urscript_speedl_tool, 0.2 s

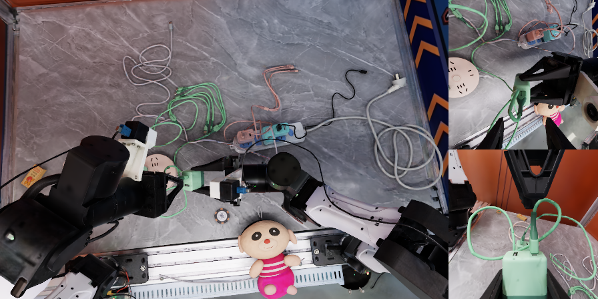R -53 608 50, -99 10 0, -3 -28 96, 39. L -103 536 36, 50 83 25, 87 -48 -13, 45. Camera 768, 0 98 18, 100 0 0

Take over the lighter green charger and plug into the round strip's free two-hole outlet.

speedl(in_tool([0.000, 0.000, 0.000, 0.00, 0.00, 0.00]), a=5) # right
rq_move(255) # right
speedl(in_tool([-0.002, 0.000, 0.001, 0.00, 0.00, 0.00]), a=5) # left
rq_move(135) # left
